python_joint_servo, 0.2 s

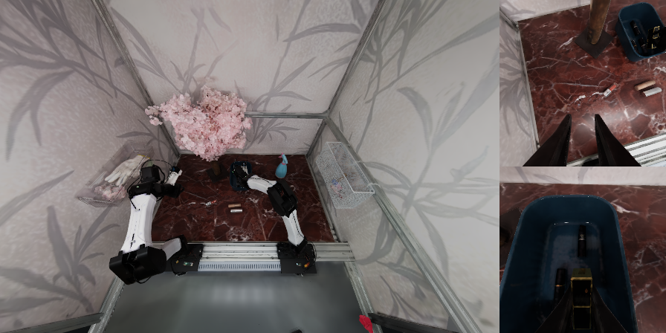R joints 41 123 88 -20 24 31, 446 -14 68, 66 2 -75, 4 -100 0, 22. L joints 18 64 66 -62 19 28, 265 333 228, 54 -15 -83, -27 -96 0, 32. Camera -131 -36 899, 64 -2 -77, -1 -100 2
right.servo_j([0.717, 2.139, 1.531, -0.349, 0.425, 0.535])
right.gripper.move(0.022)
left.servo_j([0.315, 1.116, 1.157, -1.087, 0.323, 0.490])
left.gripper.move(0.032)

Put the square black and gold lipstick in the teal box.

right.gripper.move(0.013)
left.gripper.move(0.033)
